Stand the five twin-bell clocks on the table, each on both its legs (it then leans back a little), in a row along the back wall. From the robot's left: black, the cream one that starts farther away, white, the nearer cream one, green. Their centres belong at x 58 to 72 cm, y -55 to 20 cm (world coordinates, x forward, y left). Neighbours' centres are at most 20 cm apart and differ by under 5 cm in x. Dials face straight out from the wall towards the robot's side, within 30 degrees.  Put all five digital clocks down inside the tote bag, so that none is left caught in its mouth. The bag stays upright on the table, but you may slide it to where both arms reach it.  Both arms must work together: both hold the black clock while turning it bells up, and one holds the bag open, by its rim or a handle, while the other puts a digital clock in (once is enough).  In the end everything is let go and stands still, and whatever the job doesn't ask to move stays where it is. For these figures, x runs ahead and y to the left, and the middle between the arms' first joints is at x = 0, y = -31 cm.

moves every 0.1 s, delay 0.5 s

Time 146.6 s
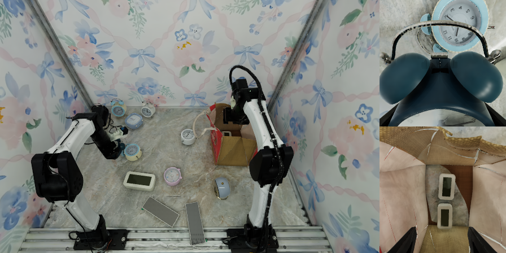C552 R549666390497594534600504500065 L408694367501599510572507430088

R501490501504501498500 L573479581529486478490
R501490501504501499500 L574479583530486478490
R500490502504500499500 L573478584531486478490
R500490502504500499500 L572476585532486479490
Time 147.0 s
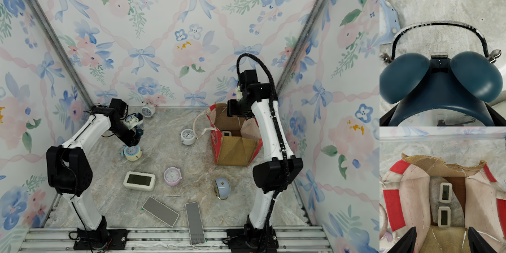C552 R550652388496588547600504500065 L429693385513595529579508440088

R499490502504500499500 L571474586533486479490
R498490502504500500500 L569474584534486479490
R498492501503500500500 L566474581533486479490
R498494501 L552480569529488481490
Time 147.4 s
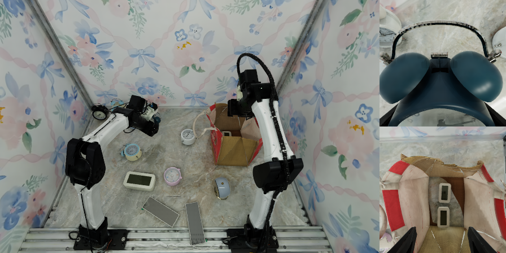C552 R550652388497589546600503500065 L451695405522584549586506450088

R499497502 L539485559525490484490
R499499502 L522494545519493488490
L515500537516495491490
L508505531513496492490
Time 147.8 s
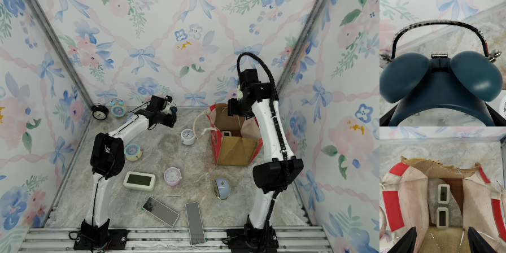C552 R550650388498588548600502500065 L473699427527568569592504460088

R500502501 L507508527512497493490
R500502501 L506504522512497494490
R500502501 L504500518512498494490
R500503500 L503491516512498494490
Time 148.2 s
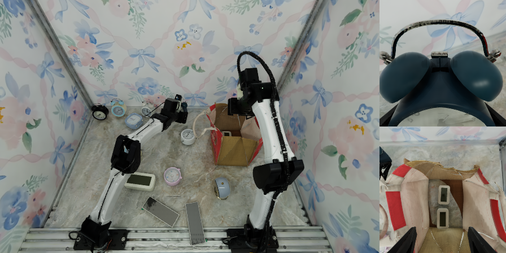C552 R550649388498587549600502500065 L484707439528557577594501465088

R500503500 L502495513510498495490
R500503500 L501500511509498495490
R500503500 L500504510507498496490
R500503500 L500504508506499497490
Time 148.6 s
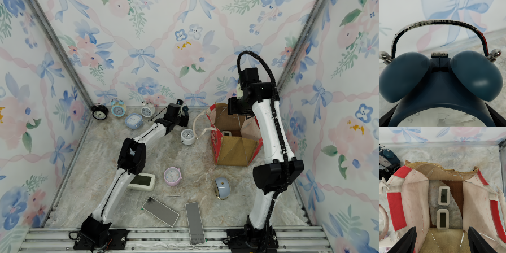C552 R550649389498587550600502500065 L485717443528555579594501467088

R500503500 L499504506505499497490
R500503500 L499504505504499498490
R500502500 L499504505504499498490
R500502500 L498504505503499498490
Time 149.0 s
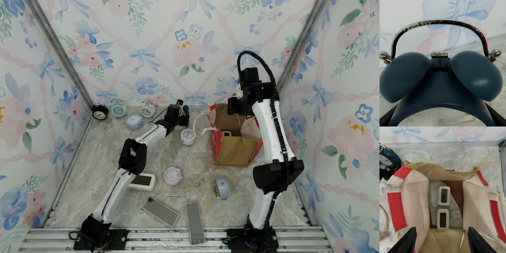C552 R550648389498587550600502500065 L486717445529551581594500467088

R500502500 L498504504503499498490
R500502500 L498504504502499499490
R500502500 L498504503
R500502500 L497504502
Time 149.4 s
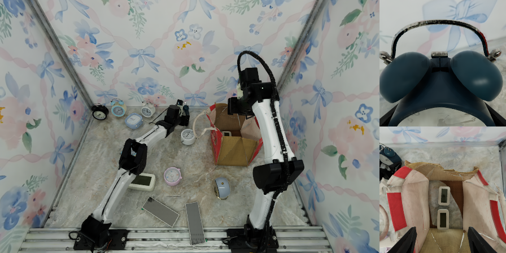C552 R550649389498587550600502500065 L486717445529549582594500467088

R500502500 L498505500
R500502500 L498505500
R500502500 L498505499
R500502500 L498505499
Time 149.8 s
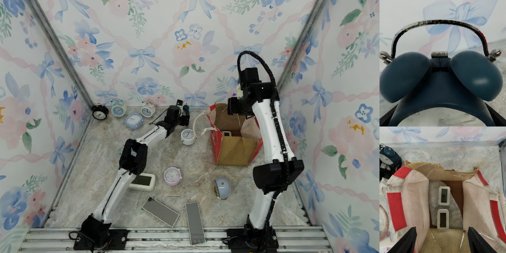C552 R550649389498587550600502500065 L486717446529546584594499467088

R500502500 L498504499
L498504499
L498504499
L498504499
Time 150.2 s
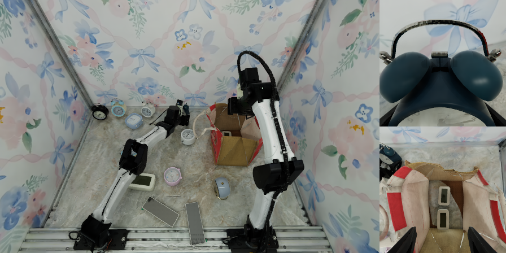C552 R550649389498587550600502500065 L486717447529545584595499467088

L498504499
L498504499
L499504499
L499504499
L499504499
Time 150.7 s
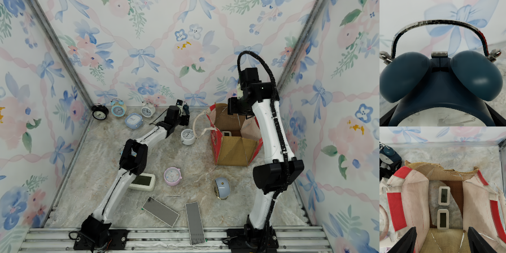C552 R550649389498587550600502500065 L486717447529545584595499467088

L499504499
L499504499
L500504499
L499503499
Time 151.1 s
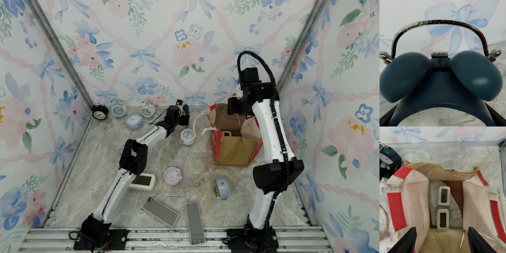C552 R550649389498587550600502500065 L486717447529546584595499468088

R496501481499499500514 L499499499
R493502464497498500514 L499495499
R487498438497497500507 L500495499
R483482424501497500500 L500496499
R481481415502497501500 L500495499
R481488415501498500500 L500495499
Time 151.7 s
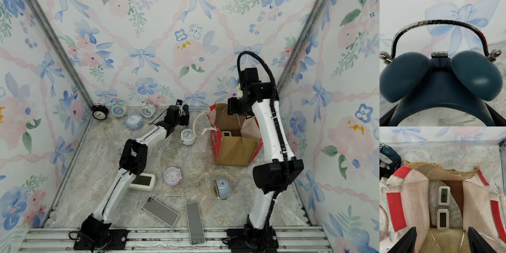C552 R550650388498588548600502500071 L486717447529546584595499468088

R480508418497499500500 L500495499500500500514
R478522422494500499500 L500495499500500500505
R476533427493501499500 L500496499
R475536432493502499500 L503488502504500498500
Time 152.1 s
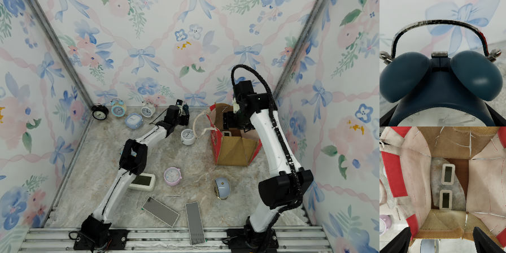C552 R544653366496591540600501505078 L486717447529546584595499468088

R474540438494503499500 L504478501506500497500
R473542443495504500500 L503474498506500498500
R471545447495505501500 L502471494504501498500
R468545451496505502500 L502466492504501498500
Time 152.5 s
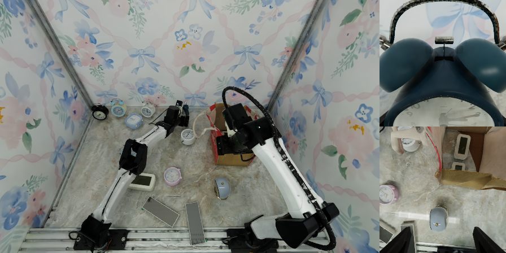C552 R535660339495594533599501513078 L484720445527551581595500468091

R465544452497506503500 L502461491505501498500
R462545452496506504500 L503455491506501497500
R462545455495506504500 L503448491507501497500
R462544456494506505500 L504442491509501496500
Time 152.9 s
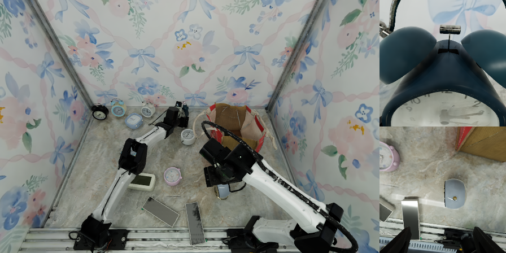C552 R525677316499598521598497520078 L483720444527550582595500469091

R467533464495505505500 L502427484510501495500
R472525471495505506500 L500414478512501494500
R481512485497505506500 L500409479513501494500
R490505493498504504500 L501409485514501493500
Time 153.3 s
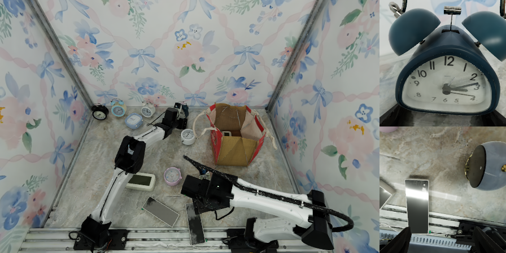C552 R515693299501599515597495523078 L481720439526555579595500469091

R496500498499503503500 L507427495514501494500
R499499498 L509450499511501495500
R501499498 L510466501509501496500
R502499498 L510472500508502496500
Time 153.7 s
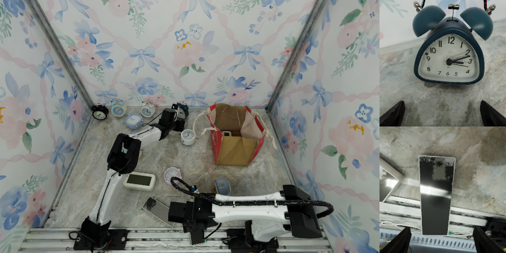C552 R506703289499599511598499522078 L477712430525558578595501469091

R502499499 L511470501508502496500
R502499499 L512467502509502496500
L511466503509502496500
L508470503508501497500
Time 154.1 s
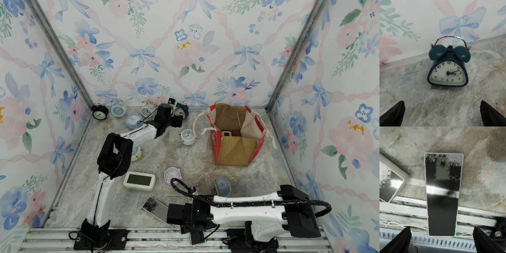C552 R505703288497599510598501519078 L476701429525553581595500470091

L503477503505500498500
R499498500 L500489502
L499499502
L499503501
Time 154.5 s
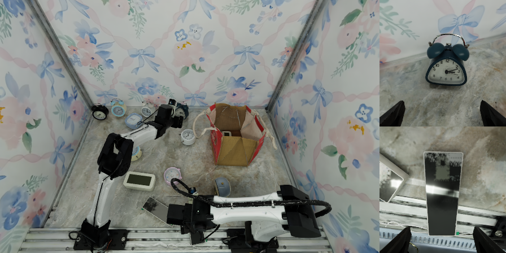C552 R505704288497599510598501519078 L477700428527551582595500469091

L499503501
L499503501
L499504501
L499505500
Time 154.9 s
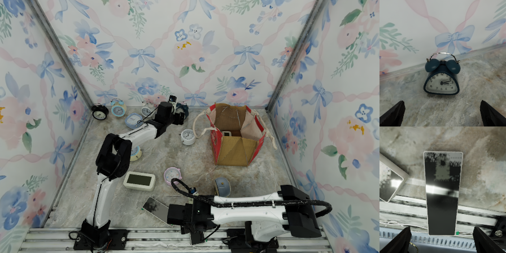C552 R505703288497599510598501519078 L479693429528546584595499469091

L499507499
L499508499
L499507499
L499506500
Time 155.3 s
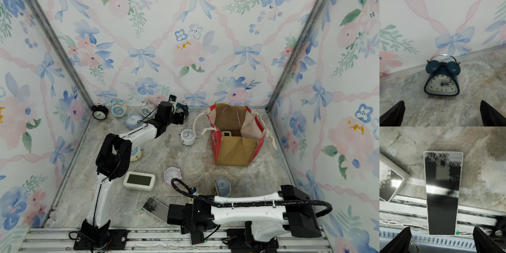C552 R505703288497599510598501519078 L479692429528545585595499469091

L500505500
L500505500
L500504500
L500504500
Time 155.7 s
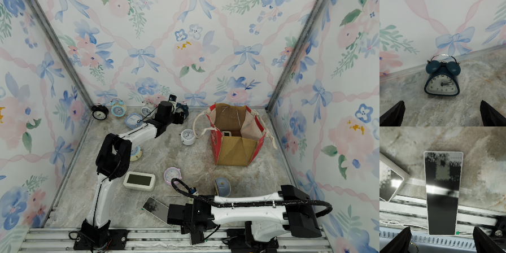C552 R505703288497599510598501519078 L479692429528546584595499469091

L500504500
R499510502 L489507490493494496500
R497521504 L478508481486487493500
R498529504 L461511466475477488500
R497532504 L450504455469470485500
R496531503 L442494450467464482500
R497529503 L436495447465460481500
R497525503 L433505443462459481500
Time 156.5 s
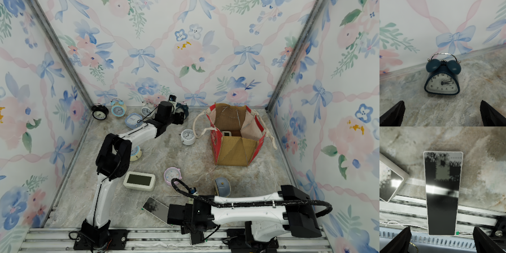C552 R506705288497599510598501519078 L477696428526550583596496472091

R499522502 L434514439459459481500
R499515503 L438514436458460481500
R499510503 L443508434458461480500
R499507503 L446502433459461479500
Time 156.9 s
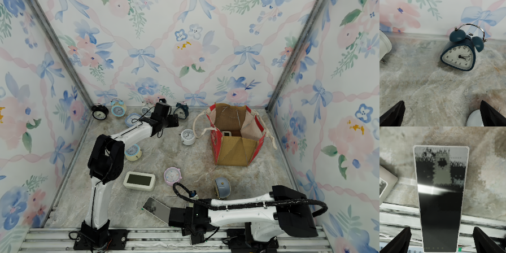C552 R506714288497599510598501519078 L464696416513570570597477505091

R501507502 L449498431460462479500
R502507502 L453497432461464480500
R503507502500501497500 L459497434463466481500
R504506502 L470494444469472483500
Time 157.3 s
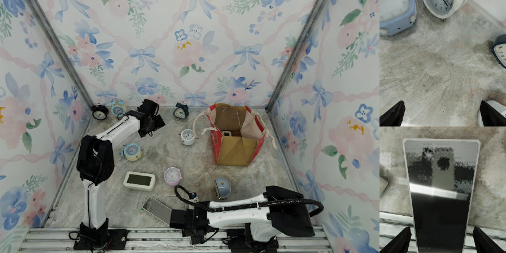C552 R506718288495599510598502519078 L444702401504591542581473552091

R503503501 L480495452473478486500
R502501501 L493494464481487490500
L502495474487493494500
L505498479490497496500
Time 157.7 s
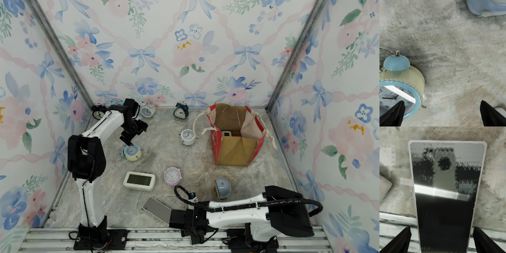C552 R505718288496599510598502519078 L426704387512599511550484585091

L504498483492498497500
L503499484493498498500
L503499485493498498500
L502499487494499499500
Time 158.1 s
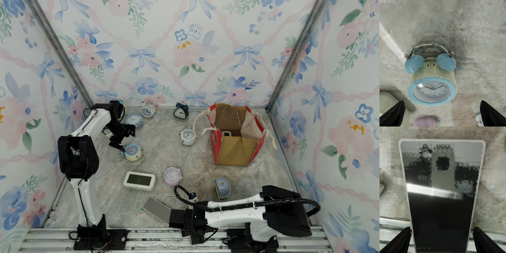C552 R506719288497599510598501518078 L420703379521598499533494594091

L501499490496499499500
L501499494
L500500497
hold
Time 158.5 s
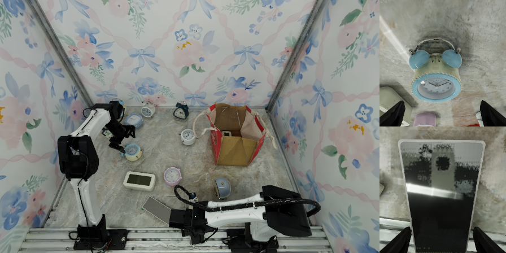C552 R506719288497599510598501518078 L421703377522597496531497595091

hold
hold
hold
hold
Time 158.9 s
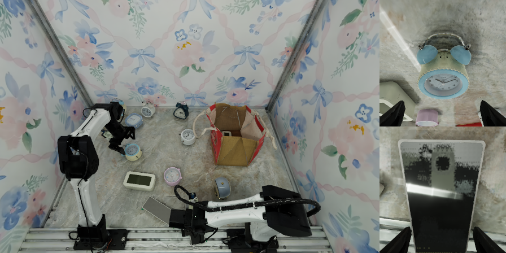C552 R506719288497599510598501518078 L421702375523597493530500595091

L500498501
L500498501
R500500500500500500467 L501503502
R500500500500500500467 L502508503
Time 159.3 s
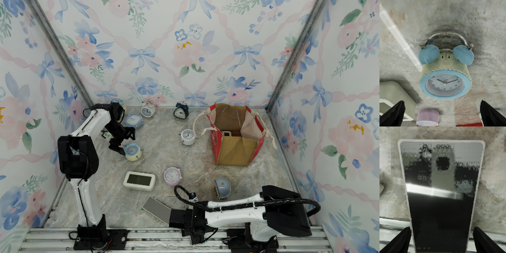C552 R506719288497599510598501518078 L421703374523597492530501595091

R500500500500500500482 L503512504501501500500
R500500500500500500489 L503514506
R500484500500500500489 L503511506
R500468500500500500489 L503509505
R499453501 L503507504
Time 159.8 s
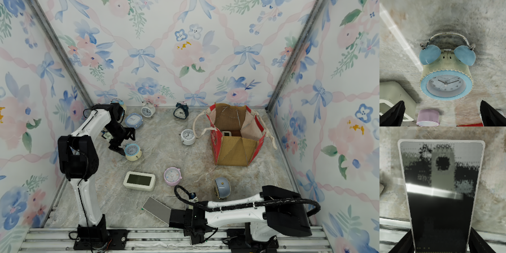C552 R506719288497599510598501518057 L421704374523597491530501595091

R497442502 L502507503
R508436514504501502490 L502513502
R522435525506502500490 L501519501
R536432540510502499490 L500524501
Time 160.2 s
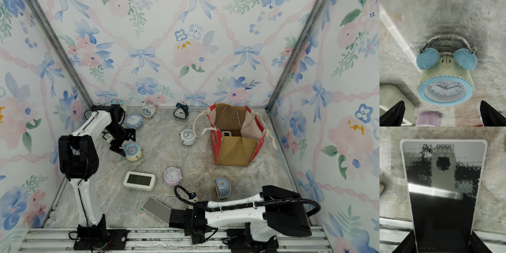C552 R506718288499600510598499518057 L421705375523597492531500595091

R542429548513501499490 L500526501
R545427551515500499490 L500527502
R545427552515499499490 L500527501
R545428551515498499490 L500520502
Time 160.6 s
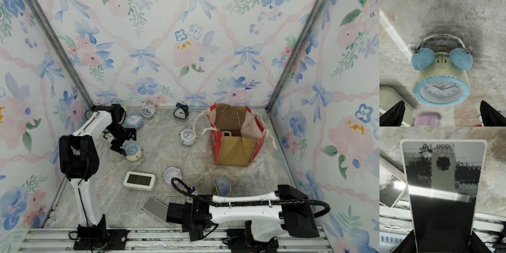C552 R505701292494599512599504516057 L422707375523597494531499595091

R544429551515498499490 L500513502
R542430550515497498490 L500507503
R541430549516496499490 L500505501
R538435553515495498490 L500505500
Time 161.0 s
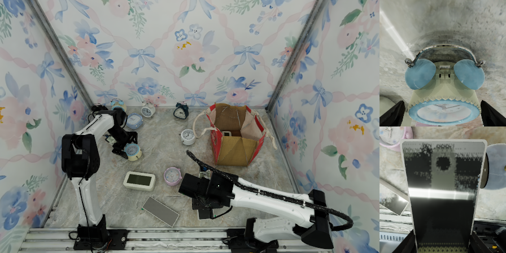C552 R516680309494597524600505508057 L422714375524597492531500595091

R535441558513495498490 L499505499
R529453566510494498490 L499504498
R524461571509493499490 L500503499
R517477576507493500490
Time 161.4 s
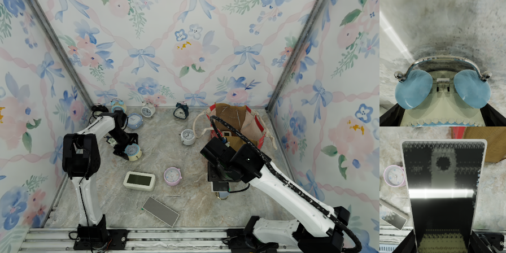C552 R529658327494592539600506502057 L422716376524597493531499595091

R512486581507493501490
R507493581507493502490
R506495582508494502490
R502492567509495503490
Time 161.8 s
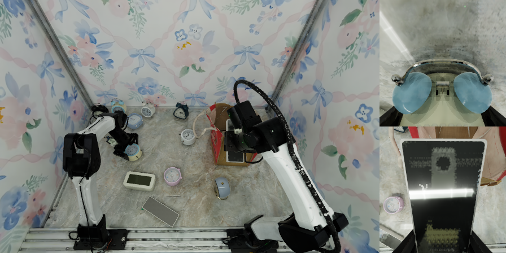C552 R543643349500588548600502496057 L422717375524597493531500595091

R500489554510496503490
R496485530509496503490
R494482516508496503490
R494483506507496503490
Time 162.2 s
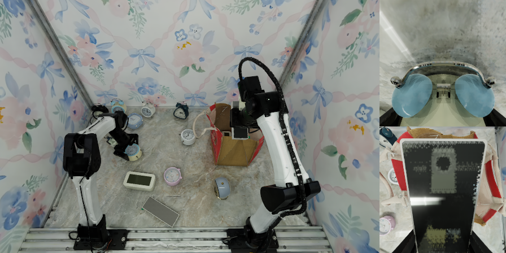C552 R550646374501589546600500497057 L422717375524597492531500595091

R494485504506497503490
R495488504505497503490
R495488504505498503490
R496488504505498502490
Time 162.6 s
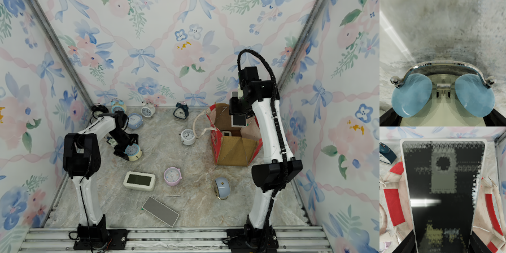C552 R551647387501588548600500497057 L422717375524597492531500595091

R497490503504499502490
R498494503503499501490
R499496502
R500497502
